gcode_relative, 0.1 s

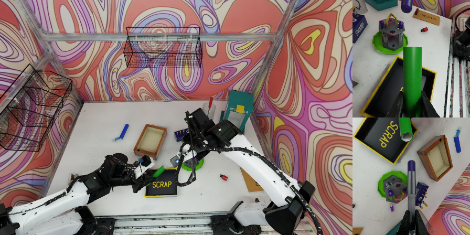R 232 -103 245, 30 34 -89, 69 57 45, 9. L 166 40 134, 23 -82 -52, -92 -36 15, 20. Camera -124 -49 874, 64 -2 -77, -3 -100 0

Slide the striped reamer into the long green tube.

T1 G91 G1 X-1.0 Y4.2 Z-0.1 A-0.7 B-0.2 C1.2 S0.0
T2 G91 G1 X0.0 Y0.0 Z0.0 A0.0 B0.0 C0.0 S0.0
